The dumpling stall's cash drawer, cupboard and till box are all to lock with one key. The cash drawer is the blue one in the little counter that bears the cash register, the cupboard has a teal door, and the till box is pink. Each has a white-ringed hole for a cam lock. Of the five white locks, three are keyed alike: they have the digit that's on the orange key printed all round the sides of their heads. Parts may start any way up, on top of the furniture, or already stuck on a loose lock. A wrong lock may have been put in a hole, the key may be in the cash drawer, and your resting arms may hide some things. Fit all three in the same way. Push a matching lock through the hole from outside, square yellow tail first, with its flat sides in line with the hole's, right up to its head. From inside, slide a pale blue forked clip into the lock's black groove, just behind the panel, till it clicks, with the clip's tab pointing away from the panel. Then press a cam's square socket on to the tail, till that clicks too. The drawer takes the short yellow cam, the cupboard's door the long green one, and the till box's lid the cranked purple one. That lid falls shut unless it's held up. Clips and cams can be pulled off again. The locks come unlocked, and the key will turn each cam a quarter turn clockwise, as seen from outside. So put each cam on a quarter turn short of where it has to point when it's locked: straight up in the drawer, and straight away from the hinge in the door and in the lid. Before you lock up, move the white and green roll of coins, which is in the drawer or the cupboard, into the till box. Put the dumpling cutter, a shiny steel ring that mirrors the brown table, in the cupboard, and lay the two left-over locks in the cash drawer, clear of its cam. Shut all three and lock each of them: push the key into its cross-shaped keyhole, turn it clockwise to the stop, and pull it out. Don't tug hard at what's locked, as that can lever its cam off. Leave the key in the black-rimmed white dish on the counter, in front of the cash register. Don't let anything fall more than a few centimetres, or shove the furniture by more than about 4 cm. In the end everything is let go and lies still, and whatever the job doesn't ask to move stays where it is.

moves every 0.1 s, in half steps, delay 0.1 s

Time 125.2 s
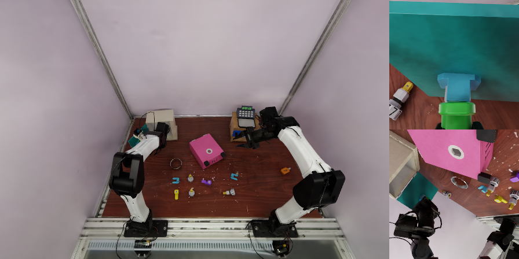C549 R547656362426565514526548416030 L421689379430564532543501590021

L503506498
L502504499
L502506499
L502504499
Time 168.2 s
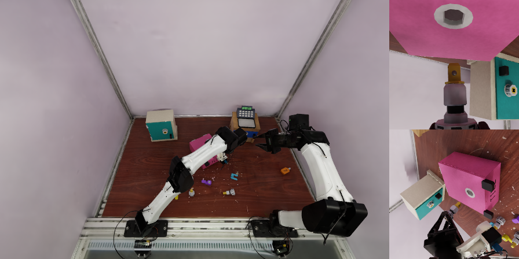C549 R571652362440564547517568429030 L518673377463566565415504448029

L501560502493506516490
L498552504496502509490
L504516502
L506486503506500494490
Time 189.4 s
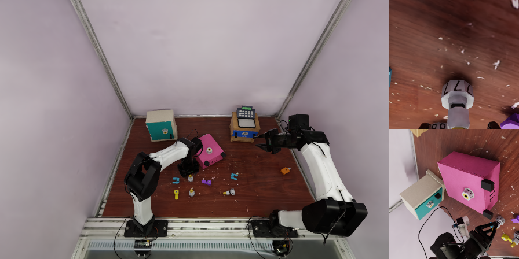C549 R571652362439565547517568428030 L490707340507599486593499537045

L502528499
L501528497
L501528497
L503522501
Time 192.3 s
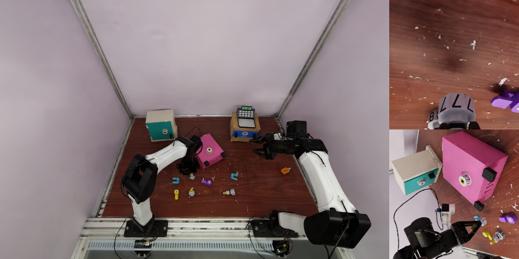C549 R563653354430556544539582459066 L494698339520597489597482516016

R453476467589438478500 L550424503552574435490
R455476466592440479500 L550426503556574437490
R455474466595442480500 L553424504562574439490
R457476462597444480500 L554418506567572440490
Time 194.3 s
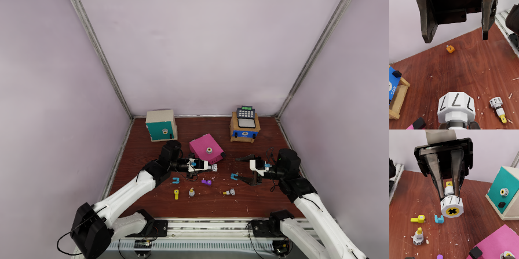C549 R539650323403514518512467594066 L516654329596526504492545411016

R492494482563488500500 L501452478540516477490
R488494495547494501500 L501468490523508484490
R485490506534500499500 L503484501513500490490
R475488517521502500500 L503486501508500491490
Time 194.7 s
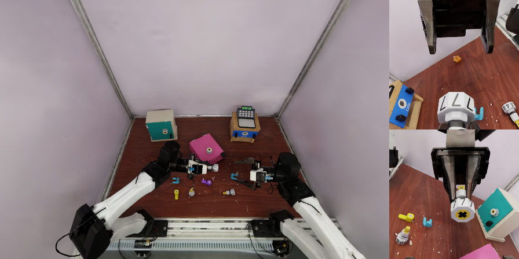C549 R538649320401510514507445583066 L516652328597523503490554416016

R468492525511506498500 L502486499508500491490
R477494527504508500500 L500486500508502491490
R491490524504510500500 L501484497508502491490
R501482518505510501500 L501484497508502491490
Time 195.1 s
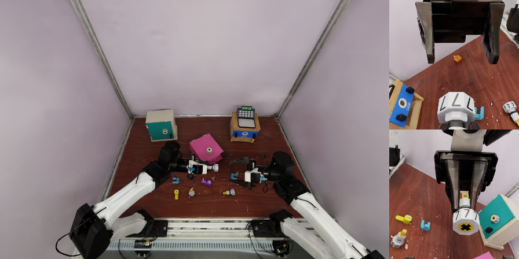C549 R533651323402512513505445583066 L516652328597523504491554416016

R503480512506508503500 L501482497508502491490
R502480511506506503500 L499482498508502491490
R501480509506506503500 L501480497507502492490
R502482508505506501500 L500482496505502493490
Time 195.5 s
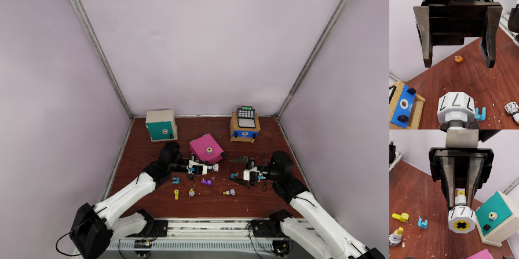C549 R533650324402511515506443582066 L517652329598521504492556417016

R502486503 L498486497504502495490
R501492502 L498492497
hold
hold
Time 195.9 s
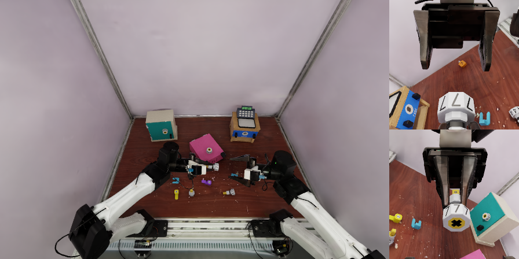C549 R534648324402510517508442581066 L517650328598518503492557419016

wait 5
R482486508504504502500
R464468518510508506500
R455468519512506505500
R458476522509506504500
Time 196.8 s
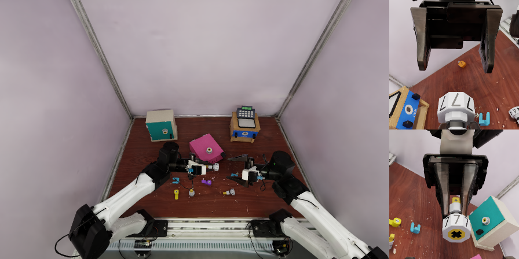C549 R529645324402508516508439579066 L517650328598518503492557418016

R464490521505506504500
R465494516502506503500
R469494511502504503500
R472494507
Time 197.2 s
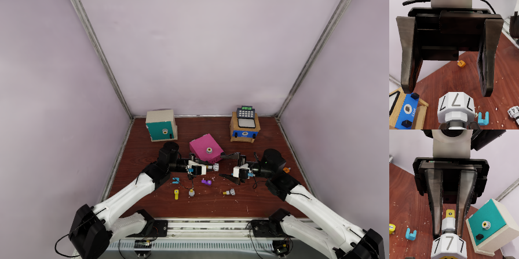C549 R522647325402509516508441580066 L516650328598519503492557418016

R481494507504502502500
R490498506
R497502506501502502500
R499506503
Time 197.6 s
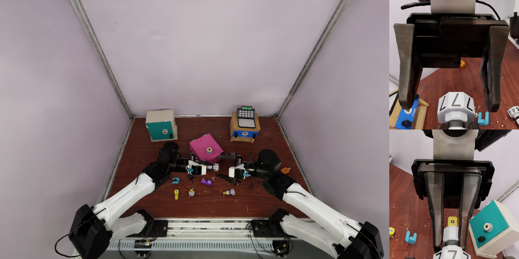C549 R520647326402509517508441580066 L516650328598519503492557418016

R498514501497500499500
R500520500
R500520500
R500520500
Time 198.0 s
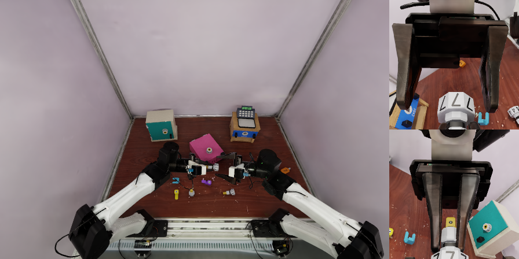C549 R520647326402509517508441580066 L516650328598519503492557418016

R500518500
R500518500
R500518500
R500518500
R500514500
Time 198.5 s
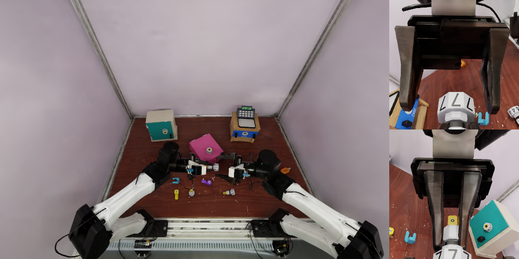C549 R520649326402510517508441581066 L516650328598519503492557418016

R500506500
hold
R500500500500500500460
R500500500499500498460
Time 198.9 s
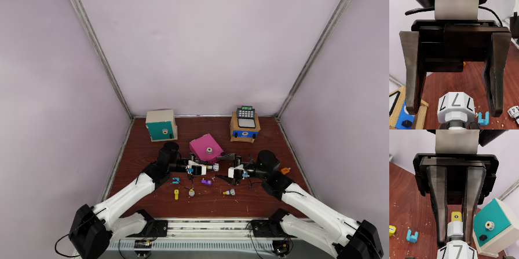C549 R520649326402510517508441581048 L516650328598519503492557418016

R500502500499500498460
R501500502499502498471
R500500500499502498471
R501500502500502500471
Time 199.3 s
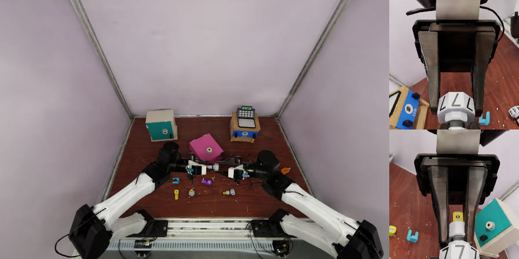C549 R520649326402510516508442581030 L516650328598519504492557419016

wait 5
L500500500500500500515
L500500500500500500515
L500500500500500500513
R500498496
